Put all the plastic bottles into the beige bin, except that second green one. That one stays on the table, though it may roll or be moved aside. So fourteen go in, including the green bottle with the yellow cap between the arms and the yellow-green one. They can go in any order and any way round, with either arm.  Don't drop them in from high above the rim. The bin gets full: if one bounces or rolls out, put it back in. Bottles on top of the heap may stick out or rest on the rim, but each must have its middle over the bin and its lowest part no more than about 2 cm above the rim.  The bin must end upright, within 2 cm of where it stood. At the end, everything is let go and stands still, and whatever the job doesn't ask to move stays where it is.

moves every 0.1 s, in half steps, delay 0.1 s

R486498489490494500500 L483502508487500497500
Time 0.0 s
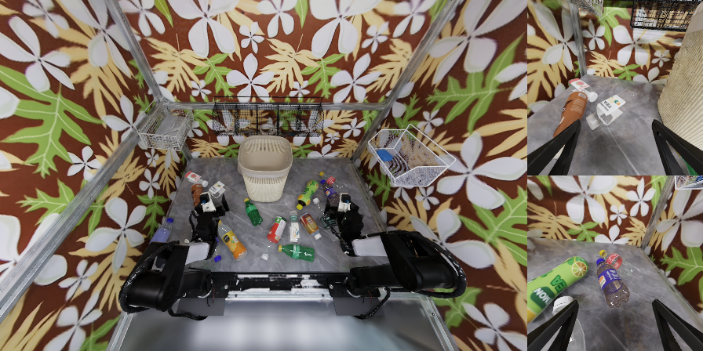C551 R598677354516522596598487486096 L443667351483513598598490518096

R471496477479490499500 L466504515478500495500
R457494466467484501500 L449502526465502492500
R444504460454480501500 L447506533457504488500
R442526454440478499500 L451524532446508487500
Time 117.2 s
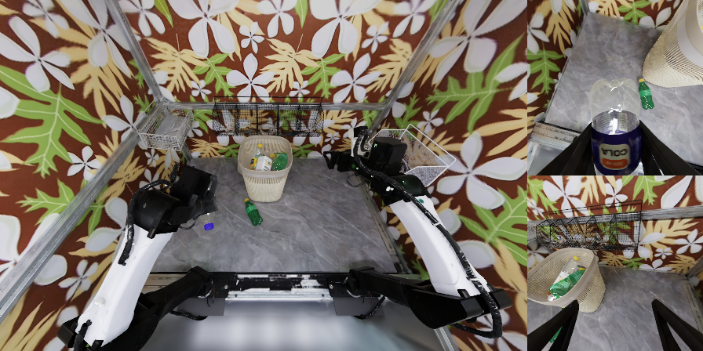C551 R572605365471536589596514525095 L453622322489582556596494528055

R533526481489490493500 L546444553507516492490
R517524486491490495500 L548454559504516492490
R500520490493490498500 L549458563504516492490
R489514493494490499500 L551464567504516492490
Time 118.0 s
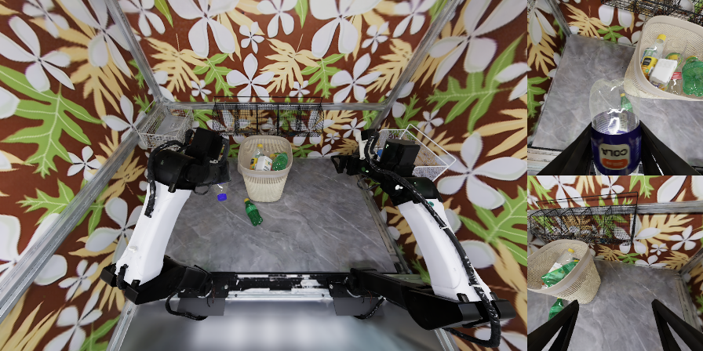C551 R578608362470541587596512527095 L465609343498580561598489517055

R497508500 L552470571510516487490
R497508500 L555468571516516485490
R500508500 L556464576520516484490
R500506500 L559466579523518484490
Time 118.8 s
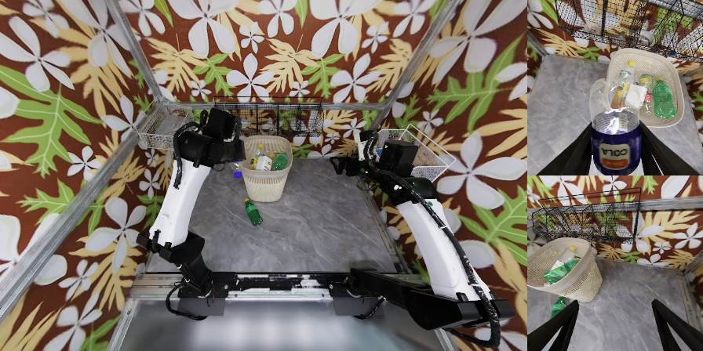C551 R578609362469541585595513529095 L478603363512571570598479505055

L564476598531522490490
L561486597529522492490
L558492594526520494490
L545488569522516495490
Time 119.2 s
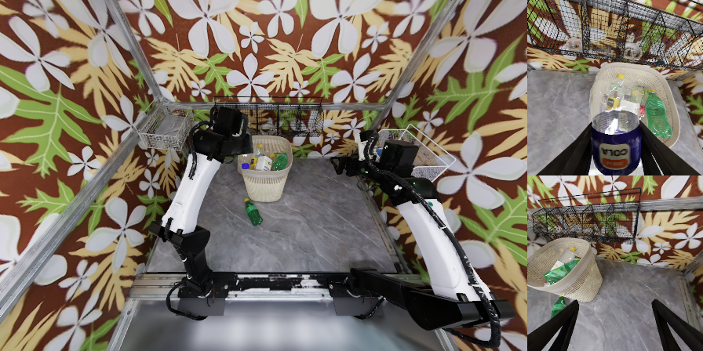C551 R578609362469541586595513529095 L485605376518564575597478496055

L542498561517516496490
L538500554516514497490
L537500552516514497490
L532504543512512498490
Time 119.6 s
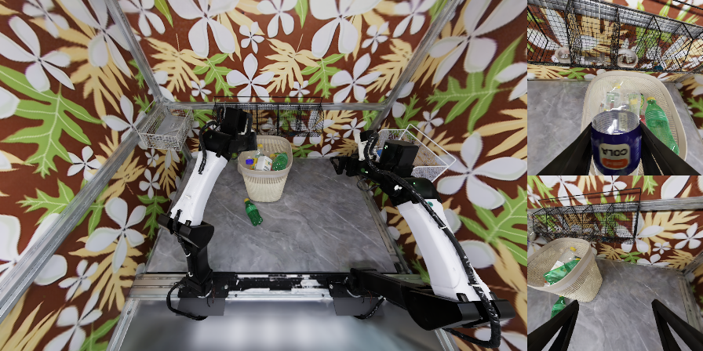C551 R578609362469541586595513529095 L489607383520560577597479491055

L531512539507512499490
L529512533507510499490
L528508531507510499490
L528506529507510499490
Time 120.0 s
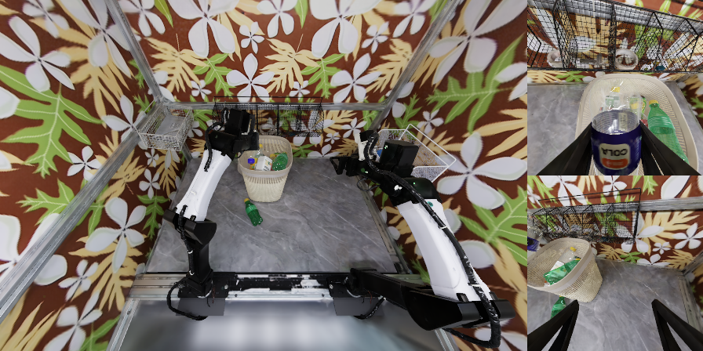C551 R578609362469541586595513529095 L490610387520560577598481489055

L527506527506510498490
L527506527506510498490
L526500525507510497490
L526496525507508497490
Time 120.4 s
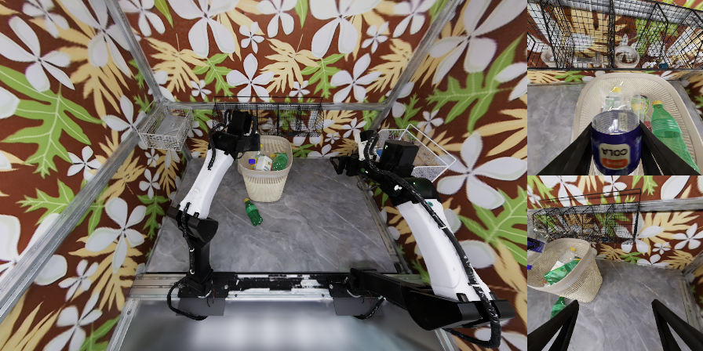C551 R578609362469541586595513529095 L491613389520562576598483488055

L525492521509508495490
L522488518509508495490
L519486513509508495490
L519486513508508494490
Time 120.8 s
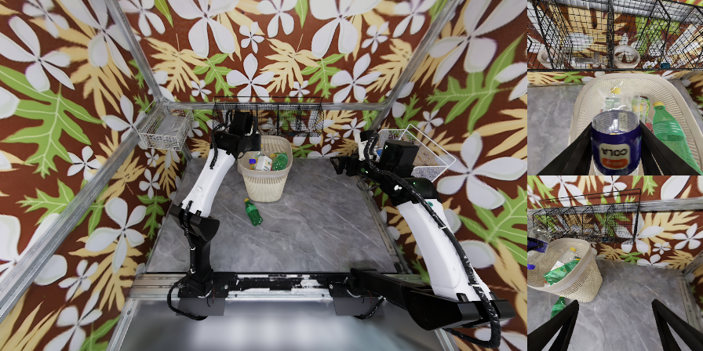C551 R578609362469541586595513529095 L492614391520562576598484488055

L520486512508508494490
L522488511508508494490
L518490509506506495490
L512494508505504496490
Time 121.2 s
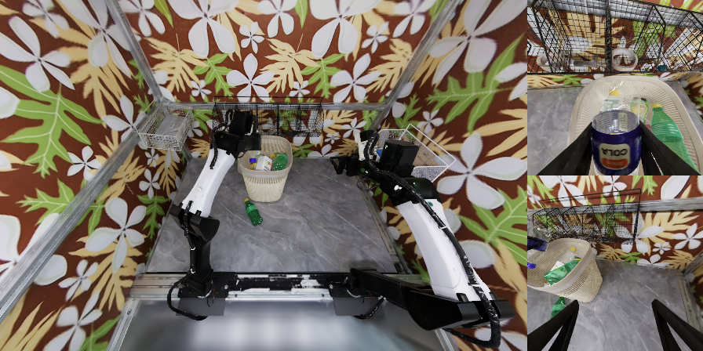C551 R578609362469541586595513529095 L493613392521559578598483486055

L507500505
L504504502
L501506502
L500506500
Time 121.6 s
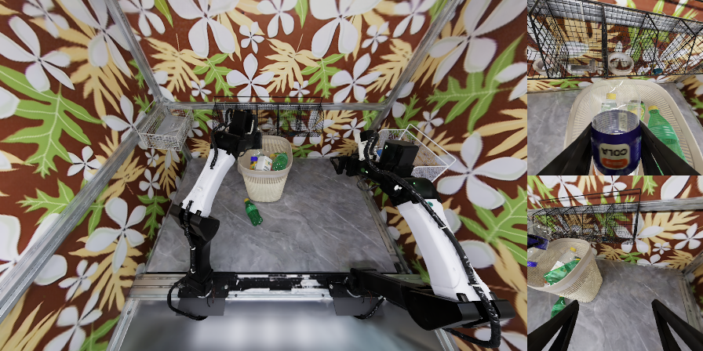C551 R578609362469541586595513529095 L494612392523557578597482484055

L499506498
L499506498
L497504500
hold
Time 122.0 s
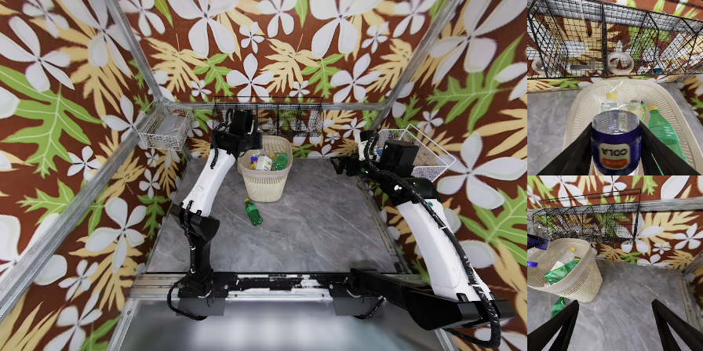C551 R578609362469541586595513529095 L494612392523558578597482484055

hold
hold
L499500498498500501520
L499498498498500501520
L499496498500500500518
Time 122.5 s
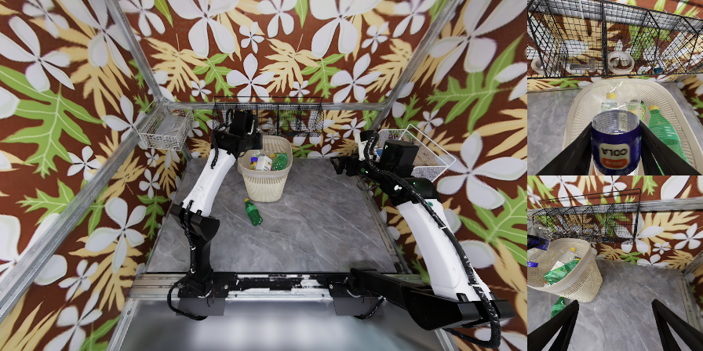C551 R578609362469541586595513529095 L494613393523558578597482484064

L497490497
L496476485507500497500
L491464474512500496500
L486464460526502491500
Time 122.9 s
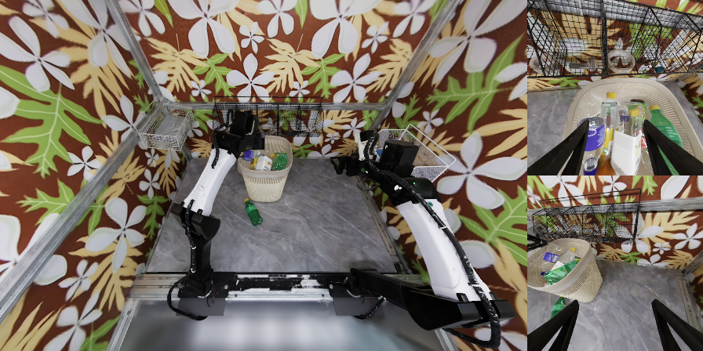C551 R578609362469541586595513529095 L494615393523560577597483485074

L480450450544502485500
L477436444558504479500
L482418455569504475500
L485398463550502480500
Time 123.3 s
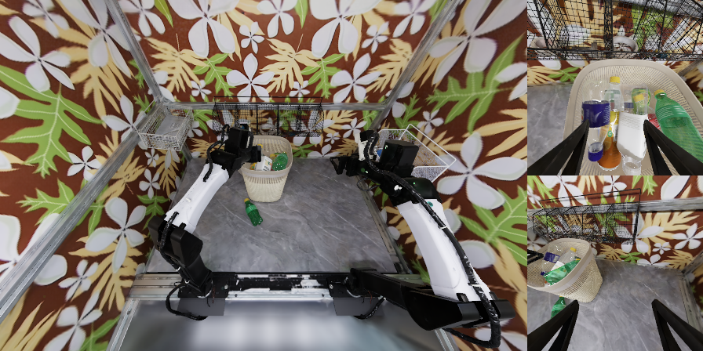C551 R578609362469541586595513529095 L490621383525553581597482482074

L487390462527500489500
L483390454505498496500
L474406436487498503500
L468432423469496510522
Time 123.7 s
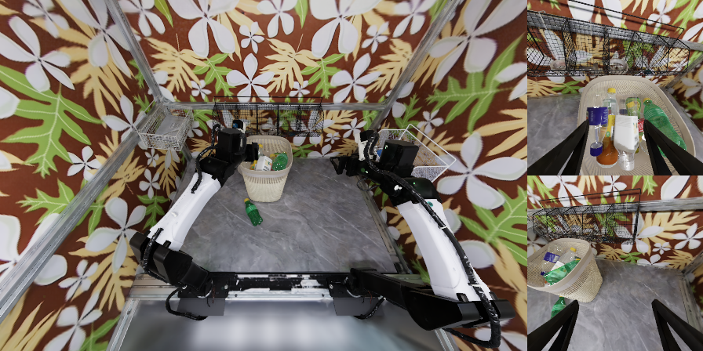C551 R578609362469541586595513529095 L488607378528541587596480479074

L469462417457496514522
L478506438459498513512
L484546459463498512500
L489560473471498508500
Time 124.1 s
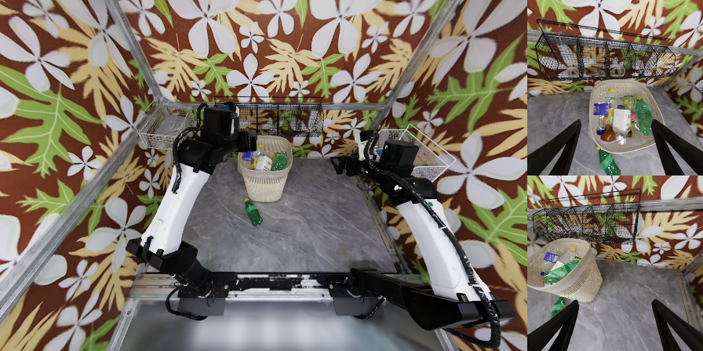C551 R578609362469541586595513529095 L485593369526549583596481481095

L496538485483498504500
L497516490493498501500
L499508493
L499504496
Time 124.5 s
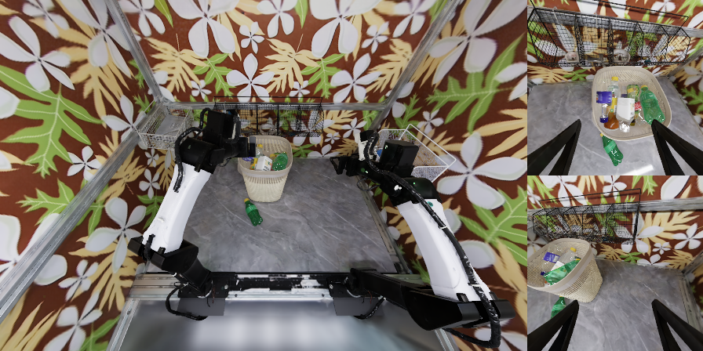C551 R578609362469541586595513529095 L484599367524557578597483483095

L499500496
L499496496
L500496497
L499492496
